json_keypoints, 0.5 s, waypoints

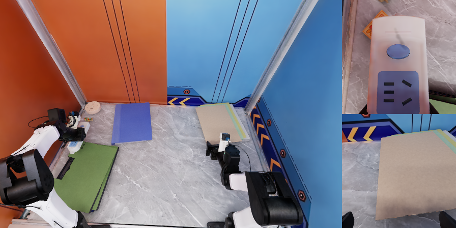R 379 -305 83, 93 2 -37, 0 -100 -7, 94. L 427 434 102, 46 6 -89, 3 -100 -5, 50. Camera -56 -40 835, 65 -2 -76, -2 -100 1
{"right": {"points": [267.1, -307.2, 126.7, 378.9, -247.6, 86.6, 378.6, -361.5, 78.9]}, "left": {"points": [372.2, 427.8, 208.1, 428.0, 399.6, 100.0, 425.7, 469.3, 103.1]}}

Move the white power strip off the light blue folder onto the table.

{"right": {"points": [267.1, -307.2, 126.9, 378.9, -247.5, 86.8, 378.6, -361.5, 79.1]}, "left": {"points": [495.2, 377.0, 183.0, 568.3, 361.6, 86.8, 565.1, 403.1, 86.7]}}
